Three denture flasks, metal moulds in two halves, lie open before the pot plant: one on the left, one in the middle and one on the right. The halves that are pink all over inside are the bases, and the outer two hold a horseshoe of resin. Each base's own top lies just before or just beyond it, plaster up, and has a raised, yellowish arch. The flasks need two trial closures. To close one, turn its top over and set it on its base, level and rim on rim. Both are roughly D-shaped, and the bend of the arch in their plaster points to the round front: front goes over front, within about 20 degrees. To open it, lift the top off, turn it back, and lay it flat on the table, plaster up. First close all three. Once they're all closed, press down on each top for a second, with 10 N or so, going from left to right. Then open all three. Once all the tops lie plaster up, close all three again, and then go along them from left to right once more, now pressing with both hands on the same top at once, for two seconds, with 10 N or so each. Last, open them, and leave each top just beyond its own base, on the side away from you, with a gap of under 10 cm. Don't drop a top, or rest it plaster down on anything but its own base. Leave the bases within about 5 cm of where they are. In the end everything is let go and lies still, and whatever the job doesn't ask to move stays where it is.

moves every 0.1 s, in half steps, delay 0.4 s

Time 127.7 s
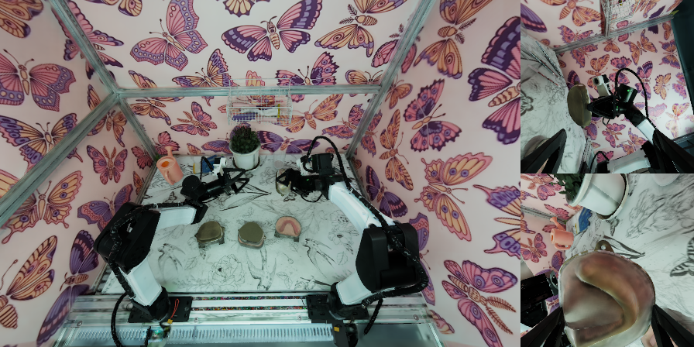C552 R525659362436564542572570503089 L487641358591483537494405470095

R516558506491496447490 L459534467487506507500
R517560502493496446490 L463534468487506505500
R517560502491496447490 L466534471487508505500
R516560500490498445490 L472534472487508505500
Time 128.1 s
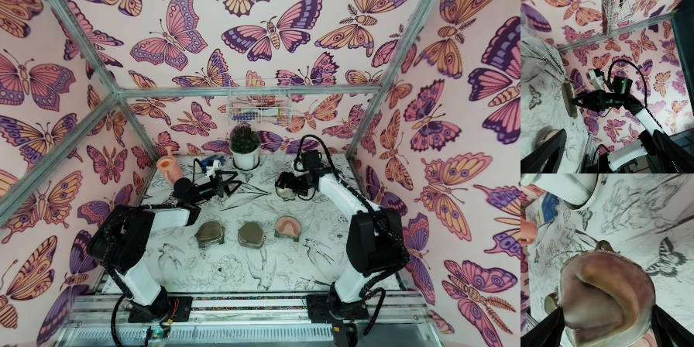C552 R527670365453581536587550502089 L480642356592484536496405470095

R516558500491498447490 L474534471487506505500
R516536496494498458490 L483530475486506503500
R517530494496498466490 L486528477486504503500
R519522493497500472490 L489526480486504503500
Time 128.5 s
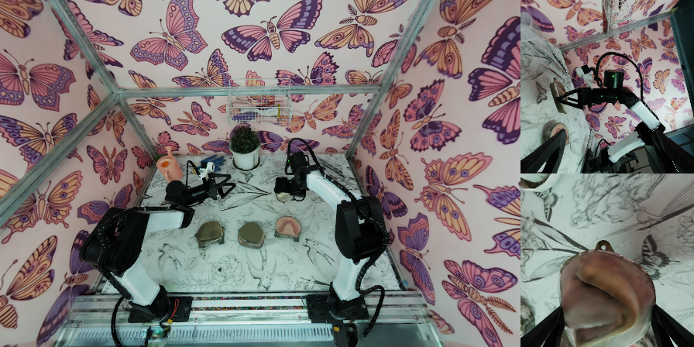C552 R527682366474592530596527501089 L475643354593485535496405469095

R516522496498500476490 L487530481484504504500
R511522495497498478490 L487528483484504504500
R507512496498498484490 L492528484484502504500
R506506499501498489490 L492528484484502504500
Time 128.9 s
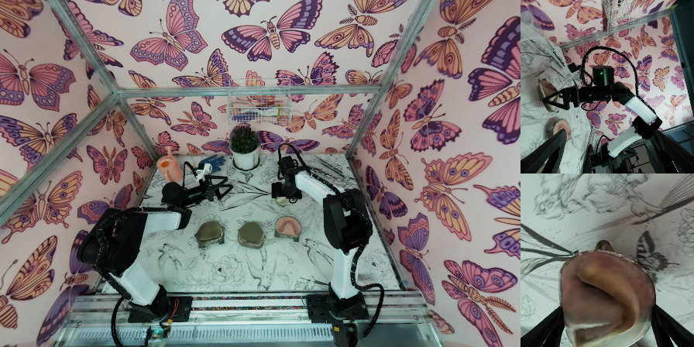C552 R528691366491596526600509502089 L472644353593486533497405469095

R506500500502498491490 L494528483484502504500
R504504499502498493490 L492532485484502504500
R507512494500498492490 L492532485484502504500
R508518490498498492490 L490532486484502504500
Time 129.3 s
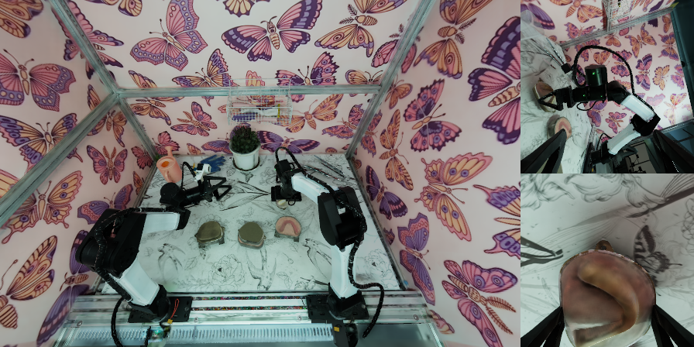C552 R529696366497597524600502502089 L471644352594486533497405468095

R509522485496498491490 L490532486484502504500
R510518483496498491490 L492530485484502504500
R510512483496498491490 L495530487484502502500
R510506483496498491490 L497530486484502502500
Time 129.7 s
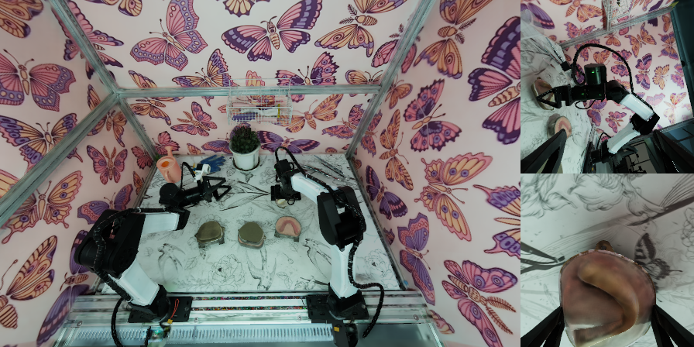C552 R528696368497596527600503502089 L471644351594486532497405468095

R508504483496498491490 L497530486484502502500
R508504483496498491490 L497532486482502502500
R510504483496498491490 L496526491484502504500
R508504483496498493490 L497516497490500502500
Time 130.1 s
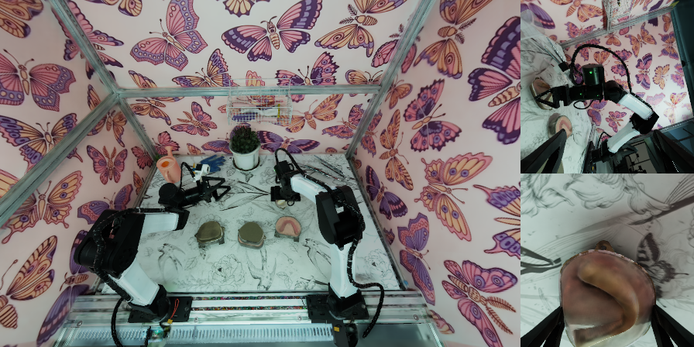C552 R528698368497596527600503502089 L470644351594486532497405468095

R508504483494498493490 L498506499
R505500488 L500506498
R506500490
R502498493
